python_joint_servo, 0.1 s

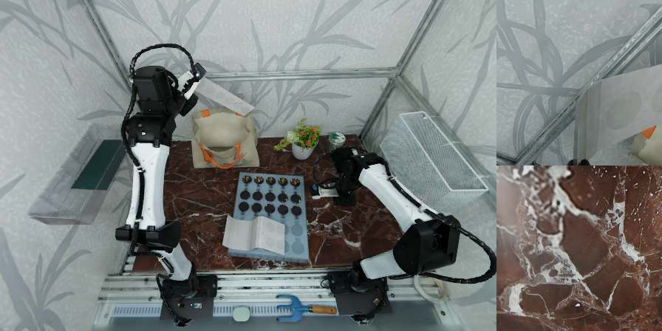R joints 11 86 75 -78 1 -72, 248 -256 154, -1 -1 -100, 99 -12 -1, 7. L joints -5 102 136 -44 -2 48, 475 256 526, 98 -9 -18, -20 -65 -73, 0. Camera -106 65 881, 60 1 -80, -2 -100 -3
right.servo_j([0.189, 1.497, 1.302, -1.367, 0.023, -1.264])
right.gripper.move(0.007)
left.servo_j([-0.095, 1.776, 2.381, -0.775, -0.028, 0.832])
left.gripper.move(0.000)

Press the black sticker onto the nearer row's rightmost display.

right.gripper.move(0.006)
left.servo_j([-0.106, 1.907, 2.404, -0.668, -0.041, 1.232])
